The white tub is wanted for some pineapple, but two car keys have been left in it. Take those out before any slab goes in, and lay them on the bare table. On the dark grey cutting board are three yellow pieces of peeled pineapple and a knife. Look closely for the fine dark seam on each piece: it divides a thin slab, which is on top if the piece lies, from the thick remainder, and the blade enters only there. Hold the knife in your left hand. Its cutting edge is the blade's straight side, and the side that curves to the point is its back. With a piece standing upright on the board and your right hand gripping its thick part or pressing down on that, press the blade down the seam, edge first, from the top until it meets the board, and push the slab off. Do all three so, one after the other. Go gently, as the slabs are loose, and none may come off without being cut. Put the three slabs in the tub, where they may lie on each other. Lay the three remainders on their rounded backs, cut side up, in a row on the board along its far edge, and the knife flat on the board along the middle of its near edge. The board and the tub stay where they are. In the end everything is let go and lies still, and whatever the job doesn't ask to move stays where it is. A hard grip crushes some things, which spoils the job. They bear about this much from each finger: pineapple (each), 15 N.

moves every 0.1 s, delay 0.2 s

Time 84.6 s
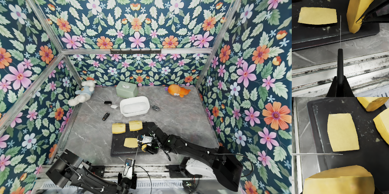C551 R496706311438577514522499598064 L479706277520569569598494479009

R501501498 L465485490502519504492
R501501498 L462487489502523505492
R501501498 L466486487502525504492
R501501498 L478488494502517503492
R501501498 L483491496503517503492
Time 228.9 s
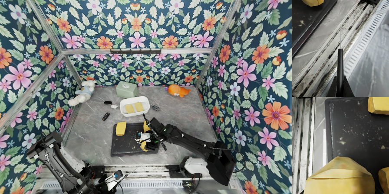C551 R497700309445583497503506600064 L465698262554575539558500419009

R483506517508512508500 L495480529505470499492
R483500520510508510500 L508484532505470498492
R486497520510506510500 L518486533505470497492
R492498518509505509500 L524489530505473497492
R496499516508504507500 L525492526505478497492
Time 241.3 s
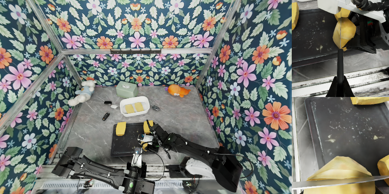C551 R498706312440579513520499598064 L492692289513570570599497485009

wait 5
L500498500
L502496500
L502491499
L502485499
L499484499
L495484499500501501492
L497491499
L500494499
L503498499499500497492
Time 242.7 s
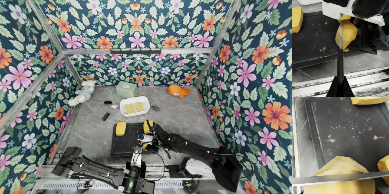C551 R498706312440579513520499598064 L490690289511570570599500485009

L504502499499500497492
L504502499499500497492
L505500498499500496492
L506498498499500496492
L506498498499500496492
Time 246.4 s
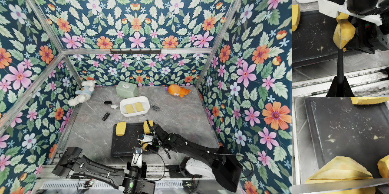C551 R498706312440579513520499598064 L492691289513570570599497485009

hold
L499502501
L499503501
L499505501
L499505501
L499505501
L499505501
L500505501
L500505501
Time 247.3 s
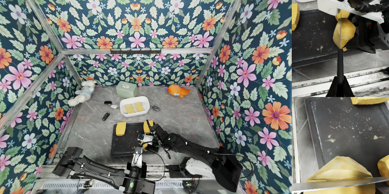C551 R498706312441579513520499598064 L492692289513570570599497485009

L500504500
L501503500
L501503500
L502503500
L502503500
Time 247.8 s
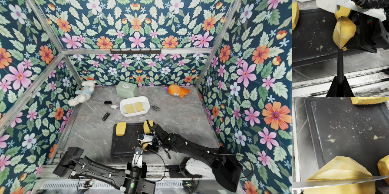C551 R498706312441579513520499598064 L492693289512570570599498485009

L502504500
L502505500
L501505500
L501507500
L502507501
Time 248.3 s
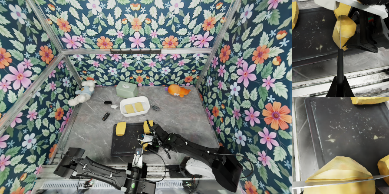C551 R498706312441579513520499598064 L492694288512570570599498485009

L502509500
L502510500
L502508500
L502508500
L502509500
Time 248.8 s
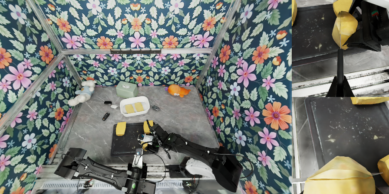C551 R498706312441579513520499598064 L492697288512570570599498485009

L502509501
L502509501
L502510500
L502509500
L502510501
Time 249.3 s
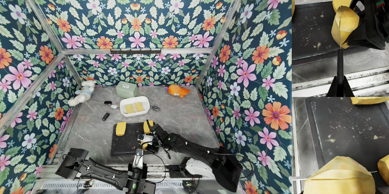C551 R498706312441579513520499598064 L492699288512570570599498485009

L501510501
L501509501
L502510500
L502510501
L501510501
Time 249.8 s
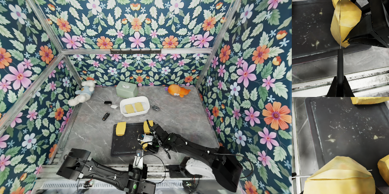C551 R498706312441579513520499598064 L493702288512570570599498485009

L501510501
L502511500
L502510500
L502511500
L501511501
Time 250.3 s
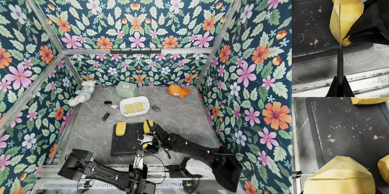C551 R498706312441579513520499598064 L493705288512570570599498485009

L501510501
L501511500
L501512500
L501511500
L501511500
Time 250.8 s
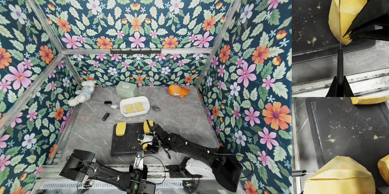C551 R498706312441579513520499598064 L493708288512570570599498485009

L501512500
L501511500
L501511500
L501511500
L501511500
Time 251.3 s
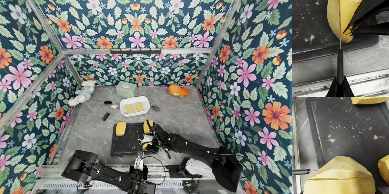C551 R498706312441579513520499598064 L493711288512570570599498485009

L501511500
L501512500
L501510500
L501509500
L501509500
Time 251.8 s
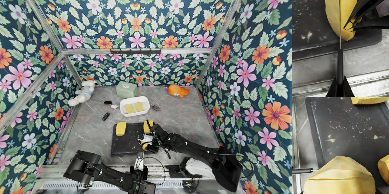C551 R498706312441579513520499598064 L493714288512570570599498485009

L501509500
L501508500
L501507500
L501506500
L500500500500500500492
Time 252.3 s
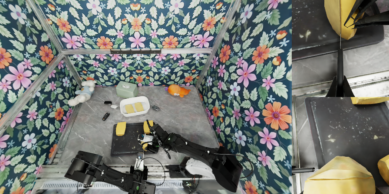C551 R498706312441579513520499598064 L493716288512570571599498485009

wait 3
L500501500
L500502500
L499503500
L499503500500500498492
L496501500499499493492
L493499500498498488492
L490494499496497483492
L488491499494496482492
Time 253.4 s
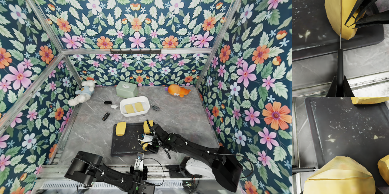C551 R498706312441579513520499598064 L493716289515568572599496484009

L485483498496496487492
L487476498497496492492
L488468491499498499492
L482465487501499506492
L474467480502503512492
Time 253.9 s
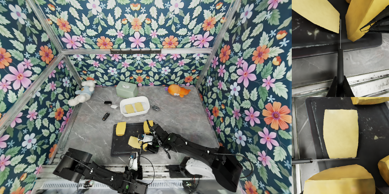C551 R498706312440579513520499598064 L488713288522568570597481488009

L466471477503506515492
L466478484502506514492
L463482486502510511492
L461483486501515508492
L468486490500512505492
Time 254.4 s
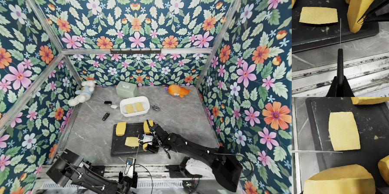C551 R498706312440579513520499598064 L481705279519570569598494479009

L467489490500515505492
L467492489500518505492
L463493488501523506492
L466492485500524505492
L478493492501517504492
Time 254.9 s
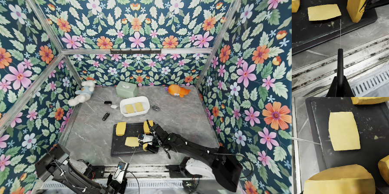C551 R498706312440579513520499598064 L467702271532572562590498456009

L484496494501517504492
L487498494502519504492
L494498491501523503492
L503498490500523502492
L508499492500519501492
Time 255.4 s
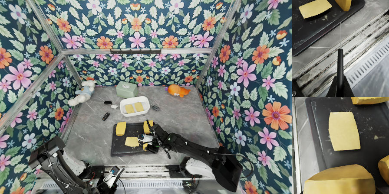C551 R498706312440579513520499598064 L462701267543573553577501437009

L510499492500516500492
L511499493499514500492
L512499493499513499492
L512498494499512499492
L512498494499512499492
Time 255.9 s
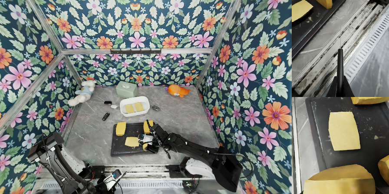C551 R498706312440579513520499598064 L464701264552574543562503421009

L510498495498509499492
L507497497498506498492
L505497497498503498492
L504497498498502498492
L503497499498501497492
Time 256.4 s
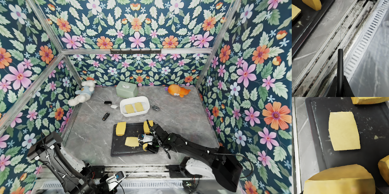C551 R498706312440579513520499598064 L466702263555575537553504415009

L503497500498500497492
L502497500
L502497500
L501498500
hold
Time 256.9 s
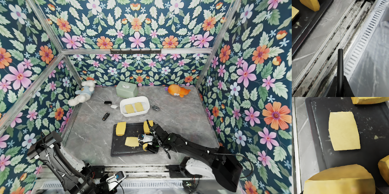C551 R498706312441579513520499598064 L467701263556574536552502414009

hold
R500499500500500500530
R500499500500500500530
R497473501501500502516
R493446504502499503500
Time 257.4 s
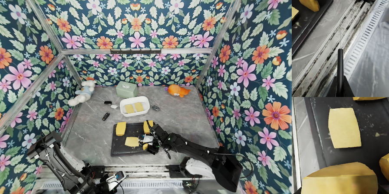C551 R499708311443581512521500598085 L467701263557574536552502414009

R476433510502498498500
R461434514501497493500
R457465511498496485500
R461492508495497480500
R471503507496499481500
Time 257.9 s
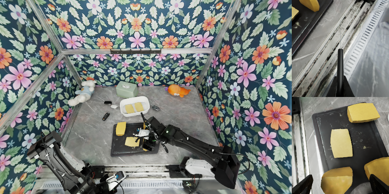C551 R489688315447584511517498599093 L467701263557574536552502414009

R472510508497499484500
R471515509499499487500
R470518509499499488500
R478527506500499493500
R486531504
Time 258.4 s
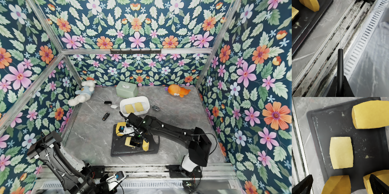C551 R478694317468595505513500599093 L467701263557574536552502414009

R491531503
R489529503502500503500
R485526505502500504500
R484521505502500505500
R485517505502500505500
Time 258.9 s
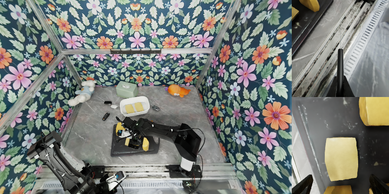C551 R477706317476597503513500599093 L467701263557574536552502414009

R486511504502500505500
R487509503501500505500
R488509503501500504500
R489511502501500503500
R490512502501500503500
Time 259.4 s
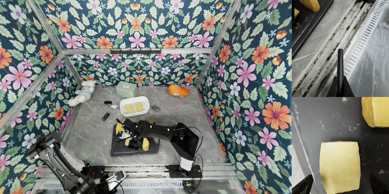C551 R476712318475597504513499599093 L467701263557574536552502414009

R490512502501500503500
R490511502501500503500
R489508502501500503500
R490505502501500503500
R490503501500500503500
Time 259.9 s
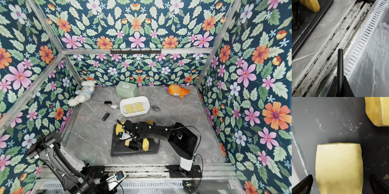C551 R476715318475597504513499599093 L467701263557574536552502414009

R490503501500500503500
R491503501
R491503501
R492502500
R494500499
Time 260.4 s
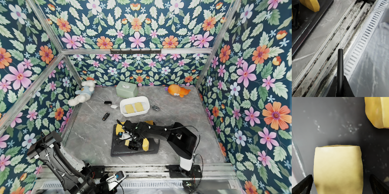C551 R475716319474597505513499599093 L467701263557574536552502414009

R495499499
R497499499
R498499499
R499499499
R499499499500500500495
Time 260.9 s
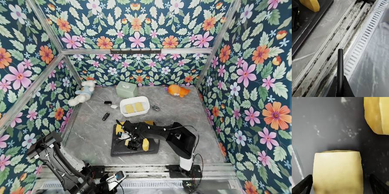C551 R474717319473596505513499599093 L467701263557574536552502414009

R499499499500500500495
R500499500500500500495
R500499501500500500495
R500499501500500500495
R500499501500500500495
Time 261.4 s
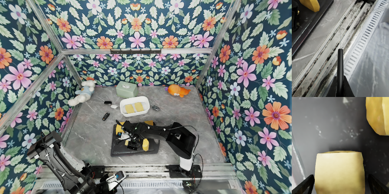C551 R474717318472596505513499599087 L467701263557574536552502414009

R500499501500500500495
R500499501500500500495
R500499501500500500495
R500499501500500500495
R500499501500500500495
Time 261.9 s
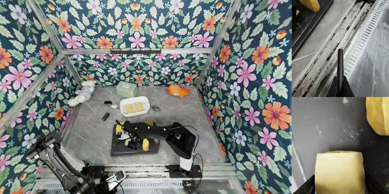C551 R474717318472596504513499599077 L467701263557574536552502414009

R500500501500500500495
R501500500500500500495
R501501500500500500495
hold
hold
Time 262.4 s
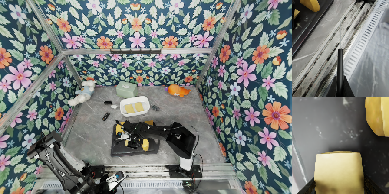C551 R473716318472596504513499599069 L467701263557574536552502414009

hold
R501478500500507501500
R501456500501514502500
R501438505501520503500
R499425511504524505500
R501439523504525506500
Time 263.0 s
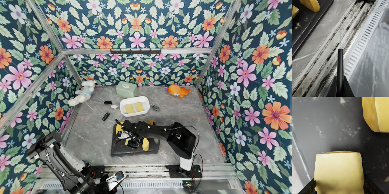C551 R474712319474596504519501598068 L467701263557574536552502415009

R507460532503524504500
R511480531502520501500
R510489538503520501500
R505493543504518503500
R501496547504518504500
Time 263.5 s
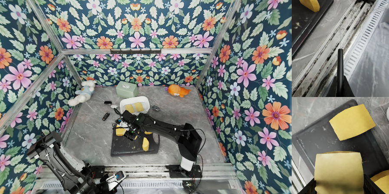C551 R472694328468594514544501590068 L467701263557574536552502415009

R500496552505519505500
R497493554506519506500
R496491553507518507500
R496491553507518507500
R496491554507518506500
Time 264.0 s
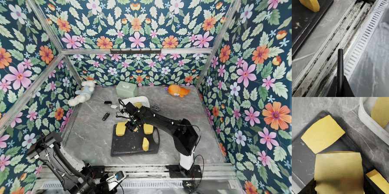C551 R474694344469593521562502578068 L467701263557574536552502415009

R496491553507518506500
R497491554507518506500
R499491554507519506500
R499491554507519506500
R499491554507519506500
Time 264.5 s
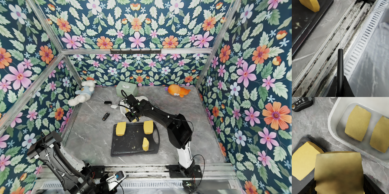C551 R473694364470590531578505563068 L467701263557574536552502415009

R500491554507519506500
R500491554507519506500
R502498553505520504500
R503504551503521503500
R504508543501519501500
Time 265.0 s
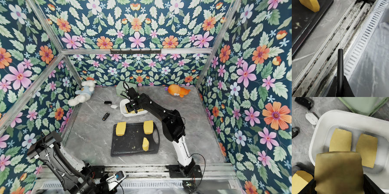C551 R471693384471586541589508546068 L467701263557574536552502415009

R507520527496516496500
R508526514493514493500
R509528506492512492500
R510523501493510493500
R510519500496507494500
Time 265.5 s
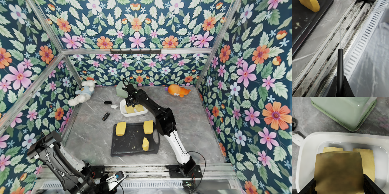C551 R470701395479589541595509529068 L467701263557574536552502415009

R508513502499505496500
R506510504502504497500
R505509505502503498500
R505511505503503498500
R503507507504503498500
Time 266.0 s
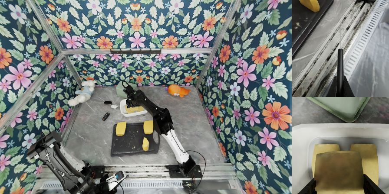C551 R472708394484592535596507525068 L467701263557574536552502415009

R502507507504503499500
R502503509505503499500
R503506509504503499500
R503504508504502499500
R503502507504502499500
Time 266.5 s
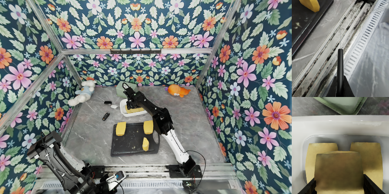C551 R472711394484592535597507525068 L467701263557574536552502415009

R503502506504502499500
R503500506504502499500
R503497507504502499500
R502495507504502499500
R503495506504502499500
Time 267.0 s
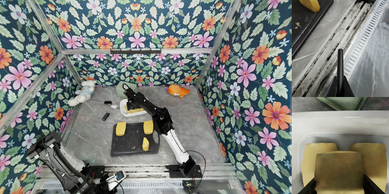C551 R472713394484592535597507525068 L467701263557574536552502415009

R502495505503502499500
R502496503
R501496502
R500496501
R500496501
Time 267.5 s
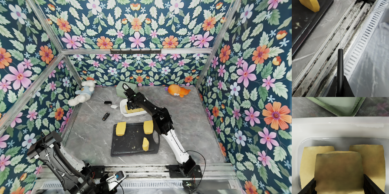C551 R473713395486592538597505524068 L467701263557574536552502415009

R499497500
R499496500
R499497500
R500497500
R499497500
R499497500
R499497500
R500497500
R500497500
R500498500
R500498500
R500498500
R499498500
R499497500500500500516
R500497500500500500516
R500477500505494501509
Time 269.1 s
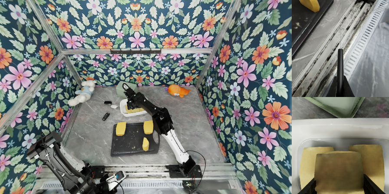C551 R473712395486591538597505523074 L467701263557574536552502415009

R501459498510488502500
R501441496514482503500
R499430497517479504500
R500446488513478502500
R503471475506478497500
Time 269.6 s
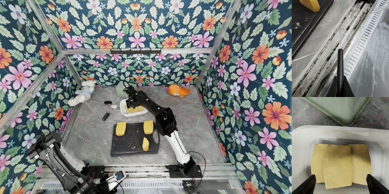C551 R474698394481587545595504532083 L467701263557574536552502415009

R505495470500480494500
R505509464496481491500
R507515458494482490500
R508515451492482489500
R507512447492481489500
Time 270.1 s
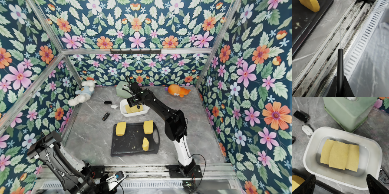C551 R478683386473584548586498551083 L467701263557574536552502415009

R507510447492481490500
R509512448492482490500
R510514448491482489500
R510515447490482488500
R510515447490482488500
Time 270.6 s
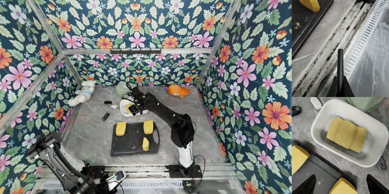C551 R483683367476590537574492567083 L467701263557574536552502415009

R512515446490483488500
R514515445489483488500
R514514447489483488500
R515514447489483487500
R515515445489483487500
